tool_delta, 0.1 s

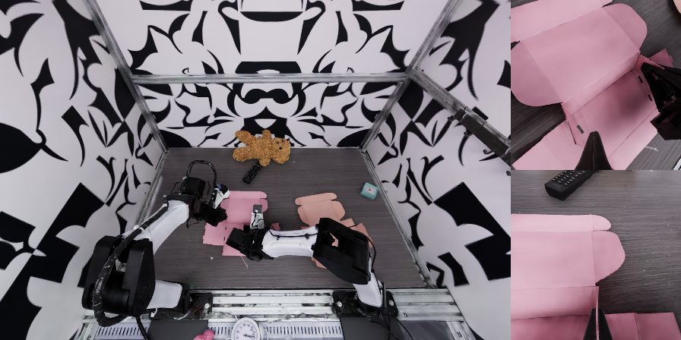R 19 766 333, 12 58 81, 99 -7 -10, 1. L -120 719 331, 52 83 19, 76 -36 -54, 0. Camera 802, 0 78 62, 100 0 0

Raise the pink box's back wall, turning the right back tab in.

R500500500500500500499 L486508495498499497500
